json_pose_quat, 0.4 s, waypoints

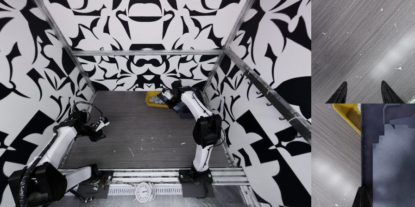R 443 -165 156, 28 27 -92, 63 -78 -4, 2. L 238 303 106, 23 -27 -93, -73 -68 2, 54. Camera -49 -55 801, 62 -1 -78, -1 -100 1
{"right": {"position": [0.443, -0.165, 0.156], "rotation": [0.084, -0.924, -0.325, -0.184], "gripper": 0.002}, "left": {"position": [0.238, 0.303, 0.106], "rotation": [0.079, 0.903, -0.390, 0.162], "gripper": 0.054}}

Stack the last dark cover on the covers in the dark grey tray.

{"right": {"position": [0.521, -0.278, 0.166], "rotation": [0.015, -0.977, -0.068, -0.203], "gripper": 0.000}, "left": {"position": [0.237, 0.303, 0.106], "rotation": [0.079, 0.903, -0.390, 0.161], "gripper": 0.055}}
